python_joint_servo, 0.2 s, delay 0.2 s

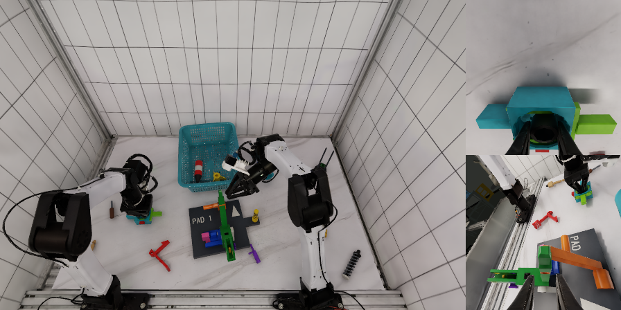R joints 18 124 106 -93 -62 -80, 301 -52 183, -43 79 -43, 84 19 -50, 22. L joints -5 101 63 -51 -1 -7, 301 282 39, 0 1 -100, 5 -100 -1, 25. Camera -123 -60 886, 65 0 -76, 0 -100 0
right.servo_j([0.307, 2.158, 1.842, -1.616, -1.088, -1.394])
right.gripper.move(0.022)
left.servo_j([-0.084, 1.757, 1.100, -0.896, -0.017, -0.130])
left.gripper.move(0.025)

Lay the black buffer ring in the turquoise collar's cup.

left.servo_j([-0.083, 1.776, 1.098, -0.886, -0.015, -0.129])
left.gripper.move(0.014)
